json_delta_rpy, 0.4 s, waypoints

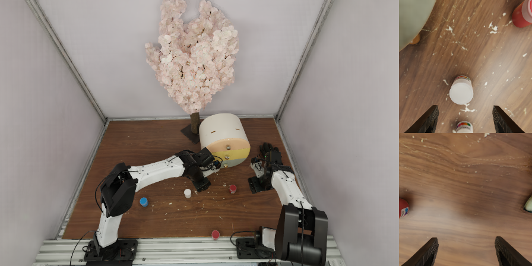R 244 -332 60, 24 6 -97, 23 -97 0, 66. L 265 -70 65, 13 -23 -96, -88 -47 0, 66. Camera -121 -76 890, 64 2 -77, -1 -100 -3

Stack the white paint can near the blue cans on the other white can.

{"right": {"position": {"x": -0.1, "y": 0.1, "z": -0.1}}, "left": {"position": {"x": 11.7, "y": -7.0, "z": -0.4}, "rotation": {"roll": 1.1, "pitch": 0.6, "yaw": -2.0}}}
